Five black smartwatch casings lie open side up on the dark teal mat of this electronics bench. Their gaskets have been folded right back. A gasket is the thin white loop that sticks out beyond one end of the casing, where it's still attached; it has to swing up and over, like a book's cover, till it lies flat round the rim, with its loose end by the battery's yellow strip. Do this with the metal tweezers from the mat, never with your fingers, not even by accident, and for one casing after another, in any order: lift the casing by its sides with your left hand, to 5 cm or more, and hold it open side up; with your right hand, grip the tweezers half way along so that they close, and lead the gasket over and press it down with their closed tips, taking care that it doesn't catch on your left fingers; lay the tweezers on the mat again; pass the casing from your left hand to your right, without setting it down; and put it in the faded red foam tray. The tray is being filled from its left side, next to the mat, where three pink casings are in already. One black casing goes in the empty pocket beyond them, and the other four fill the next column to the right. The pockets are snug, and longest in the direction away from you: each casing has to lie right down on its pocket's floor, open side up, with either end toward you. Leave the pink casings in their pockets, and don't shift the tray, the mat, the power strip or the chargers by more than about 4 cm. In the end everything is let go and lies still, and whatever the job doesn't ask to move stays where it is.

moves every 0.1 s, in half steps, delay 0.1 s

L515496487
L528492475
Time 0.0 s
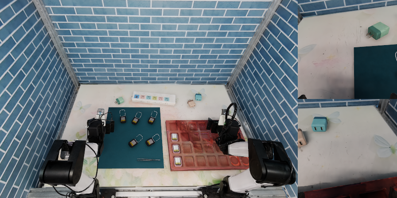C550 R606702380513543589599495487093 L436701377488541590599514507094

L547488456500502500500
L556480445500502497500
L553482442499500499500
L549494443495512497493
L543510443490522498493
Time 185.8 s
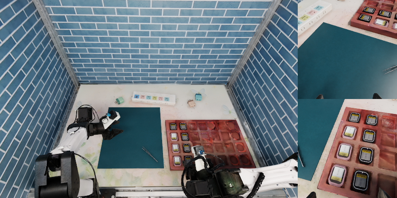C550 R552684314478562576596501528069 L466687357578550538544500410056

done
